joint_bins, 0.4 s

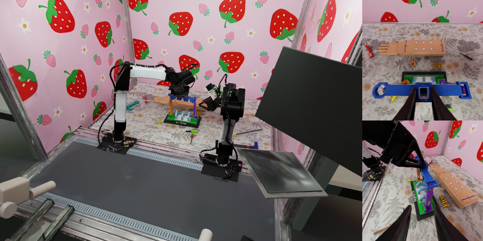R joints 7 74 41 -12 -61 -41, 275 -125 182, 24 91 -34, 97 -26 0, 44. L joints -59 101 90 -53 -38 -51, 303 11 203, 71 3 -71, 3 -100 -1, 28. Camera -871 -350 872, 78 25 -58, 30 -95 0

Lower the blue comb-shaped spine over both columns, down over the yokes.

128 128 128 128 128 128 120 128 129 118 134 128 128 0
